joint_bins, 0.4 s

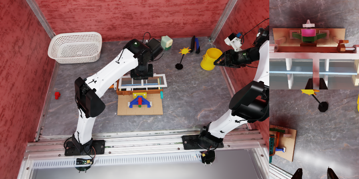R joints -31 96 102 -90 -35 -31, 311 -376 253, 37 44 -82, 12 -90 -43, 32. L joints -49 119 125 -87 -6 -46, 290 -8 191, 18 -6 -98, -5 -100 5, 8. Camera -133 34 831, 49 0 -87, -5 -100 -2

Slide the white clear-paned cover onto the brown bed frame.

128 128 128 128 128 128 95 127 130 130 128 127 127 0
